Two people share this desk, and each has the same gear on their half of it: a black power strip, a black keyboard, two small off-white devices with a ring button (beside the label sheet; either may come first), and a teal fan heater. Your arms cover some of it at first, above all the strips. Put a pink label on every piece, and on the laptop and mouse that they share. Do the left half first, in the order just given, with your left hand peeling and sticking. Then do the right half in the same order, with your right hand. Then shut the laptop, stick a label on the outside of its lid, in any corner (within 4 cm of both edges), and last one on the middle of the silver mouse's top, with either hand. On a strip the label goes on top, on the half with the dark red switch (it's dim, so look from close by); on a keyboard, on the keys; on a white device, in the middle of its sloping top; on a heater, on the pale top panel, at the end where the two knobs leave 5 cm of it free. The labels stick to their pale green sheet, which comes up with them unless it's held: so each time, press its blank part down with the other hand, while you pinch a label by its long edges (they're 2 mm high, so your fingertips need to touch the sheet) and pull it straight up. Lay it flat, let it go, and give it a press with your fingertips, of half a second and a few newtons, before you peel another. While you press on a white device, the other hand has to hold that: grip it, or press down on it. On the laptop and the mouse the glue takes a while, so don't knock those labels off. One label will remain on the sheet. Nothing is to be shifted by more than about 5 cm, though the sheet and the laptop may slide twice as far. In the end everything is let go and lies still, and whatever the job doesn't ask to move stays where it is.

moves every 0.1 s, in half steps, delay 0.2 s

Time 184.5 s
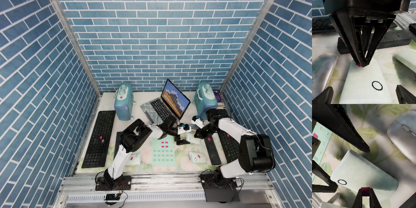C550 R567705350457590505578534553011 L558707351592539489488500401084

R493520492 L500502500500498500478
R496514491 L500502500500498500484
R498514490 L500502500500498500491
R499514488 L499502502500498500492
R497514487 L499502502500498500492
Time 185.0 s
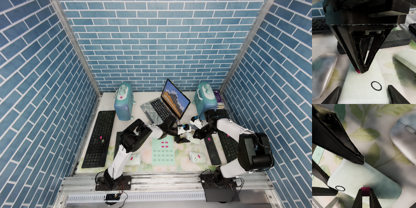C550 R566707350457590505578534553011 L558707351592538489488500401065

R499514488 L499502502500498500493
R499512488
R499510488
R499510488
R502508487
R502508487496498500514
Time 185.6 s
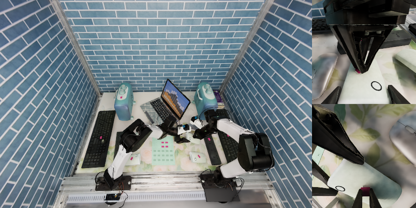C550 R566707350457590506578533553011 L558707351592538489488501401065

R502508487496498500510
R502508487496500500508
R500504491
R502504492
R502504492
